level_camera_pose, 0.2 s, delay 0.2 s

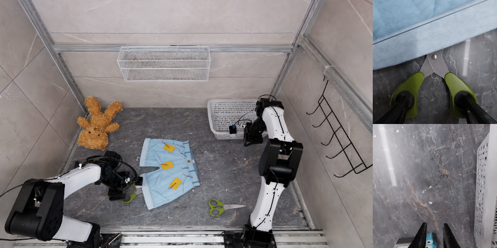R 294 751 520, -20 98 1, 8 1 100, 23. L -269 868 329, 29 96 1, 4 0 -100, 74. Camera 883, 0 76 65, 100 -1 0
R573688380480598501508501600023 L433717332529596501504500400074

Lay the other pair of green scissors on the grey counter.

R573688380480598501508501600022 L433717333528596500503499400076
